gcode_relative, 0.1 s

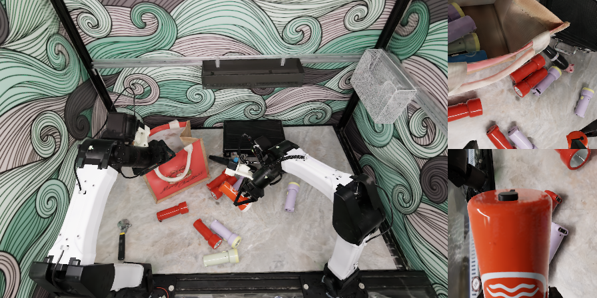R 228 -6 173, -34 71 -62, 80 -13 -59, 39. L 296 223 310, 52 -37 -77, 14 -85 50, 65. Camera -161 25 879, 66 2 -75, -1 -100 -3

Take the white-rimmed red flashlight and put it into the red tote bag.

T1 G91 G1 X3.7 Y4.4 Z3.9 A1.0 B2.6 C-1.0 S18.1
T2 G91 G1 X-8.3 Y-10.0 Z-5.1 A-2.9 B-0.3 C-0.6 S66.1
